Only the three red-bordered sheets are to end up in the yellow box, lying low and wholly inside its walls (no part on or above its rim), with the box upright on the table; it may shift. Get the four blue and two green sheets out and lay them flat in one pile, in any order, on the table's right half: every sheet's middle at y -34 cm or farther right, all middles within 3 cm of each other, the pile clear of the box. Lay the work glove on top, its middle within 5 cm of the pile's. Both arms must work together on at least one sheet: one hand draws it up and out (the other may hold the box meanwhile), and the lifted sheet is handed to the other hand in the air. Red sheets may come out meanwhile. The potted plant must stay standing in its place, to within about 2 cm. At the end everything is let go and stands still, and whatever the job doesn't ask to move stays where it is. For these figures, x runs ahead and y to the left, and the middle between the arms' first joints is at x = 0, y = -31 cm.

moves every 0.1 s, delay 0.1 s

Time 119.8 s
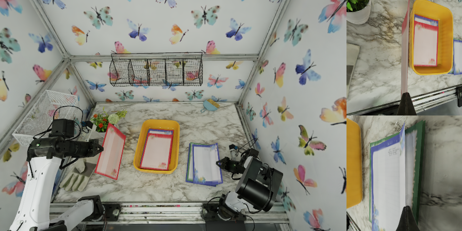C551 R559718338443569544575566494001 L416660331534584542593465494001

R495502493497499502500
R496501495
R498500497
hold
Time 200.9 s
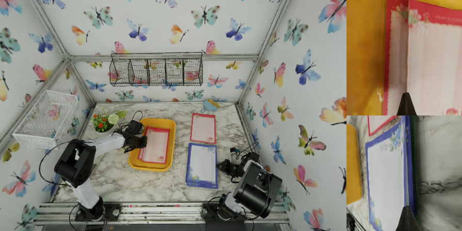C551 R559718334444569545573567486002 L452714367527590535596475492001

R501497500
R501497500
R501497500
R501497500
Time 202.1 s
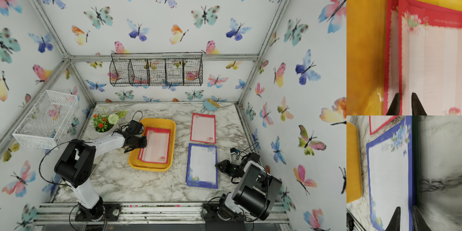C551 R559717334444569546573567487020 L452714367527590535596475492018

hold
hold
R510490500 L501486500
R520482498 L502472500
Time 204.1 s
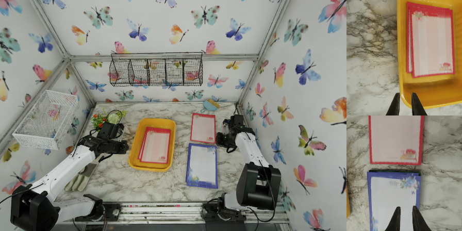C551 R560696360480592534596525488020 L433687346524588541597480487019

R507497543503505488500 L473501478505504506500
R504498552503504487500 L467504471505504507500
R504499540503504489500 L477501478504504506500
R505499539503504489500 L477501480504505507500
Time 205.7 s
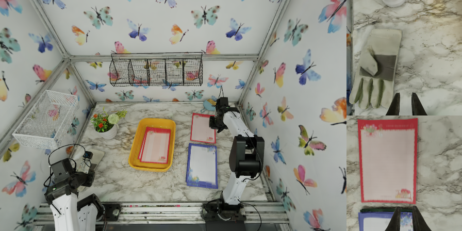C551 R561696387501594535599504486020 L393695318495582557597517484019

R499502502 L496503491506513506500
L498501493506513505500
L502499497506514504500
L503499498505512503500
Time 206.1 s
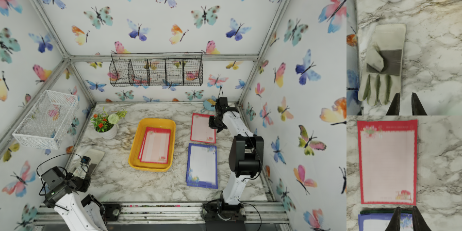C551 R561696387502593536599504485020 L388697314491581558595524481019

L505500500505511502500
L504501500504510502500
L503501500505509501500
L502500500505508501500
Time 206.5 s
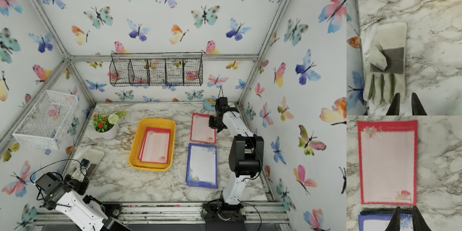C551 R561696387502593536599504485020 L386698312491580560593528477019

L505499501504507500500
L508497503504507500500
L509497504504506499500
L508497504504504498500
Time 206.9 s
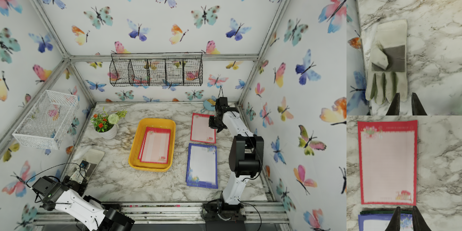C551 R561696387502593536599504485020 L385699311491579560591531473019

L507497504504503498500
L507497504504503497500
L506498503503502498500
L504498502
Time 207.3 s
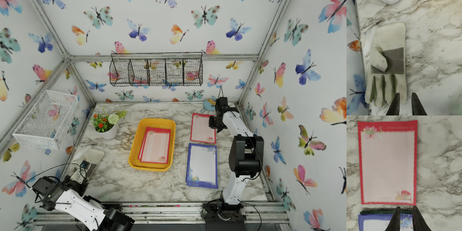C551 R561696387502593536599504485020 L386698312493578562591531472019

L503499501
hold
hold
hold
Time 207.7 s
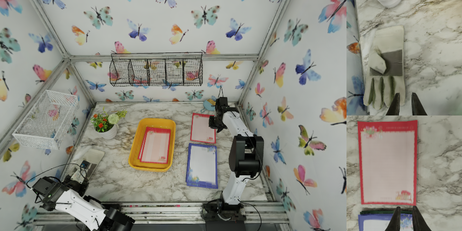C551 R561696387502593536599504485020 L387698312494577563591530472019

hold
hold
R500509511500500500540
R500519523500500500540
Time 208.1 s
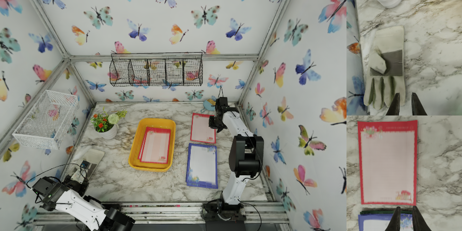C551 R561696387502593536599504485029 L387698312494577563591530472019

R500526534500500500540
R500519528501500500533
R500518527503500500524
R500518527503500500507
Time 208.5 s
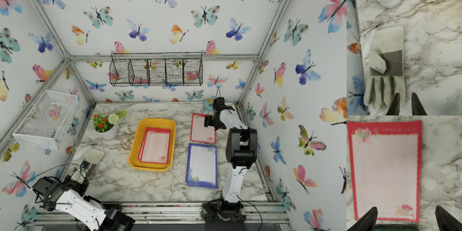C551 R561705395501594533599504485088 L387698312494577563591530472019

R500523532503501500500
R500529524
R500528513
R499523507
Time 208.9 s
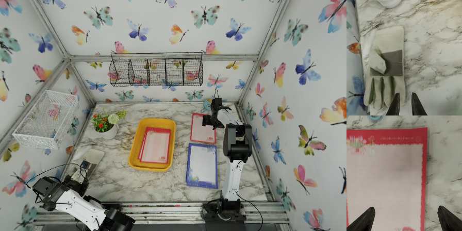C551 R561714402501594534599504485092 L387698312494577563591530472019

R499520504
R499517501
R499516499
R500515498
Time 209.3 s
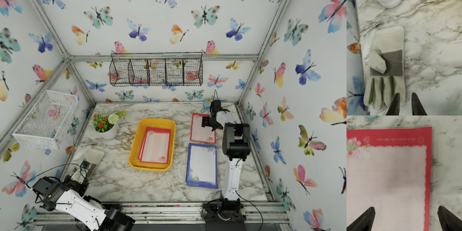C551 R561718404502593536599504485092 L387698312494577563591530472019

R500515498
R499517497
R499515497
R500515497
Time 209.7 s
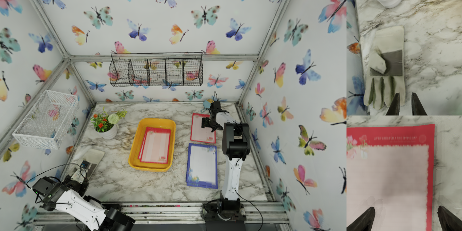C551 R561721405502593536599504485092 L387698312494577563591530472019

R500514497
R500514496
R499512495
R499510495
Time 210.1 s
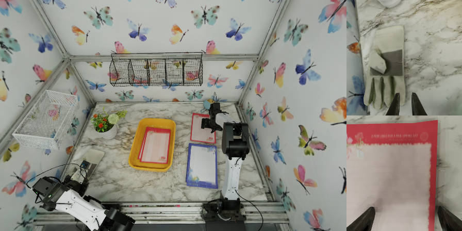C551 R561723405502593537599504485092 L387698312494577563591530472019

R500507496
R500507496
R500507496
R500507495
R500507496
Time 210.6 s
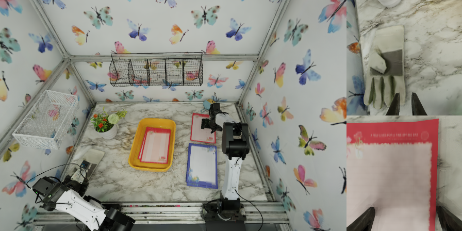C551 R561724405502593537599504485092 L387698312494577563591530472019

R500507495
R500507494
R499506494
R499506493
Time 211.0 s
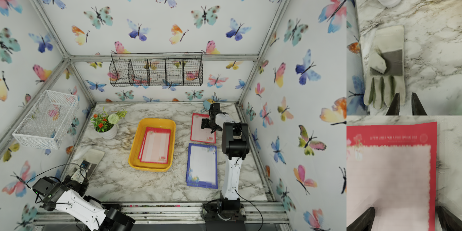C551 R561724406502592538599504485092 L387698312494577563591530472019

R499506493
R499506493
R500506493498500504460 L500500501500500500533
R500506493498499507460 L500500501500500500533
R499506493498499508460 L500500500500500500517
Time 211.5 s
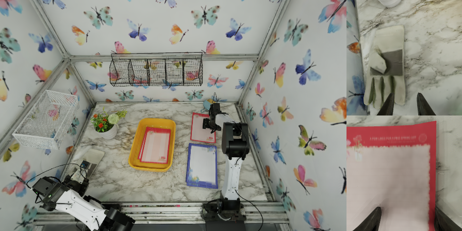C551 R562724406502592540599504484063 L387698312494577563591530472042

R498506492497498507460
R496507491497497507460
R493507491496497507476
R495513486493497505490
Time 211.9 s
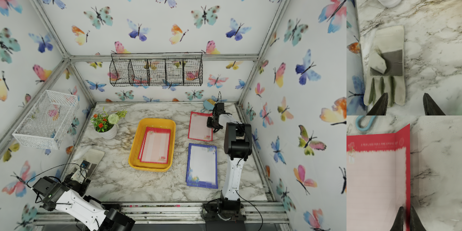C551 R564721408497589545598512484007 L387698312494577563591530472051

R500519481490498503500
R500518481490498504500
R500516481491498506500
R501514481491498506499
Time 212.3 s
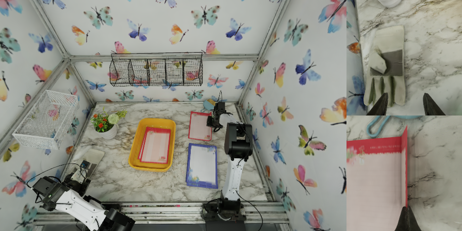C551 R563720409493588546598516485003 L387698312494577563591530472051

R501512481491498505499
R504500481491498507499 L499512510501500497500
R507487481492498511499 L499523519502500494500
R509477481493497513499 L497530525502500493500
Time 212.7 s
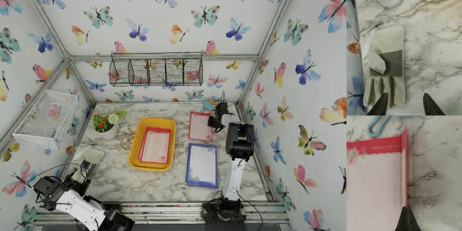C551 R563720408486588545596523486003 L388700313496577563591529470051

R508464484496497514499 L489530529503497494500
R504451488499497515500 L481527532504495496500
R500443494503497514500 L479522532505494497500
R493431496507497513500 L474514529506494501500
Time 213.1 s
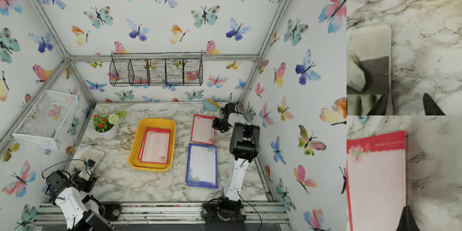C551 R567718401473589536591535481001 L389713319508579561593516467051

R488423497510497512500 L469507527507495504500
R485418497512497511500 L468505524507497506500
R483418497512497511500 L476503518506498505500
R483421495511498511500 L482500513506498506500
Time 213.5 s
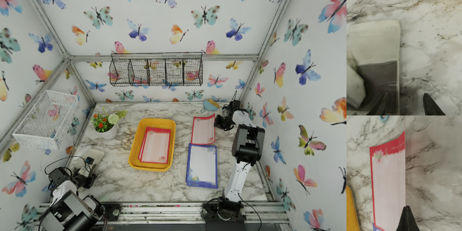C551 R564706397462586535587546482001 L384719325509578562594513470051

R483424494510499511500 L487497510506499506500
R483424492510500511500 L492500507504499503500
R483423491511500511500 L495503504
R483425491511499511500 L496504503
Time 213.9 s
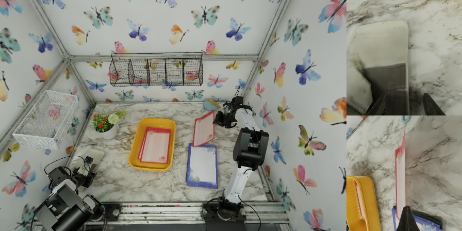C551 R560695394454581536582554482001 L381720327505576564594518471051

R487435495511499508500 L497502503
R488441496510499507500 L496502503
R489446496510499507500 L496501503
R490447496510499506500 L497502502
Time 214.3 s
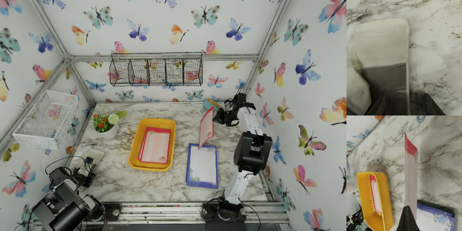C551 R556684391448576538577561482001 L381721327505576564594518471051

R491447497511499505500 L498502501
R492448498512499504500 L499503500
R493450499512499503500 L499503500
R493453499511499503500 L500504499
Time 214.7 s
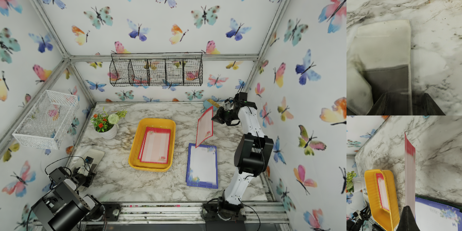C551 R554679389444573538573566481001 L380721328505575566594519471051

R493454500511498502500 L500504499
R494454499511498502500 L500505498
R494454499512498502500 L500505498
R495457499512499502500 L501505497
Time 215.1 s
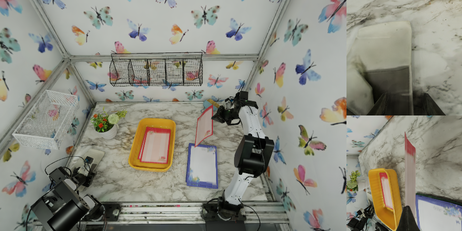C551 R553676388442572538571567480001 L380721329505574567594520471051

R496460500512499501500 L501505497
R497462501511499500500 L501505496
R497465501511498500500 L501505496
R497466502511498500500 L501505496
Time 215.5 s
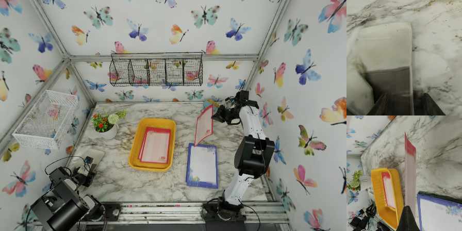C551 R553674388442571539570568481001 L380721329505574567594520471051

R498466502511498500500 L501505496
R498468502510498500500 L501505496
R498477501508499499500 L501505496
R498490500504499500500 L501505496
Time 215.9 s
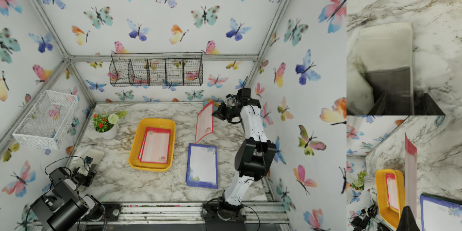C551 R552667388441568544570570486001 L380721329505574568594520472051

L502505496
R501506502 L502505496
R501507502 L502505496497499500500
R501507502 L502505496497499500500
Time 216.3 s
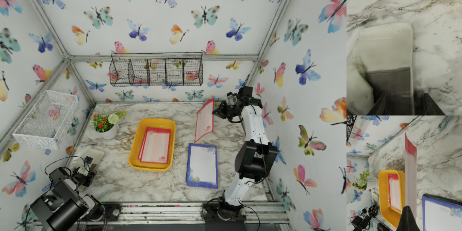C551 R552664388441567546570570489001 L380721329505573568594520472051

R501507502 L502505496497500500500
R500507501 L501505495497500500500
R500507501 L502505495497500500500
R500506501 L502505496497500500500
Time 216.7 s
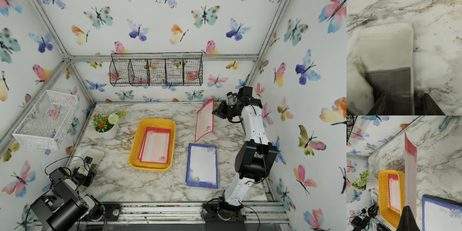C551 R552664388441566546570570489001 L380721329505573568594520473051

R501504501 L502505496497500500500
R501503501 L501504496497500500500
L501504495497500500500
L501504496497500500500
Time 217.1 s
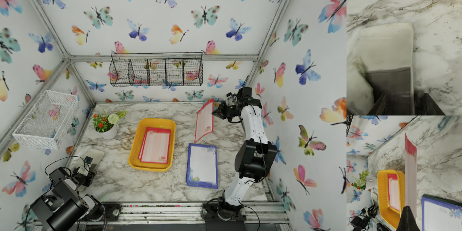C551 R552666388441567545570570488001 L380721329505573568594520472051

L501504496
L501504496
L500504496
L501504497
L501504497
L501504497
L500504496
R487499492 L500504496497499500460
R474499485 L501504496497500501460
R463498479500500499500 L500503497498500501467
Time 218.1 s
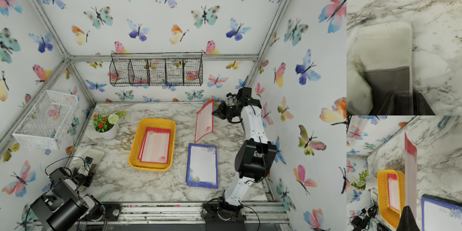C551 R551667387440567544570570488001 L380721329505573568594519472025

R459488477 L499504495496499500483
R462482479505502498500 L498504495496498501490
R466484481505503499500 L497503496496498501491
R467488482503504499500 L497503496497498501491
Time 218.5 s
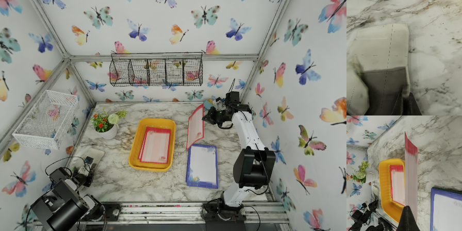C551 R536667379438568540571570490001 L381721329506573568594519471009

R466491482502504499500 L497503496497498501491
R466491482503505499500 L497503496497498501491
R466490482503505499500 L497500496497498501491
R467488483504506500500 L497496496497498501491
